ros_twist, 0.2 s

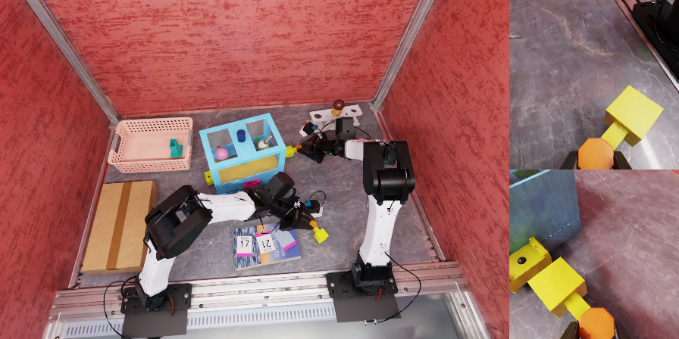R 486 -197 43, 43 73 -53, 86 -50 1, 21. L 176 -172 63, -25 -80 -55, -96 29 1, 21. Camera -119 4 887, 53 -1 -85, -6 -100 -2

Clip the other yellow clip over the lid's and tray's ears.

right_twist: {linear: {x: 0.000, y: 0.000, z: 0.000}, angular: {x: 0.00, y: 0.00, z: 0.00}}
right_gripper: {position: 0.010}
left_twist: {linear: {x: -0.060, y: 0.235, z: 0.141}, angular: {x: 0.03, y: 0.02, z: 0.99}}
left_gripper: {position: 0.011}
